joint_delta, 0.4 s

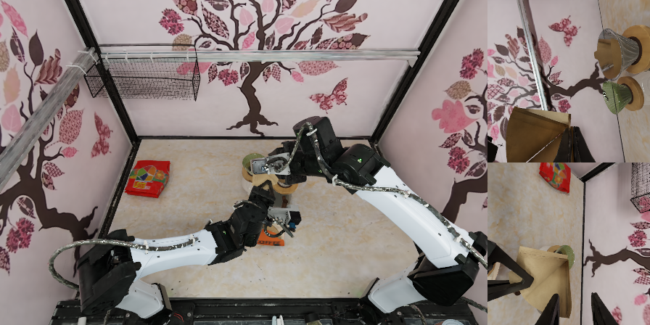R joints 44 86 100 -52 2 -64, 299 -24 362, 59 52 -62, 70 7 72, 32. L joints -63 81 48 25 -42 93, 286 -14 269, 93 -35 -12, -5 19 -98, 1. Camera -152 57 885, 65 0 -76, 0 -100 0

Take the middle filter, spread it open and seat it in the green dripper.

R381400414477394464501 L499500499500494500499
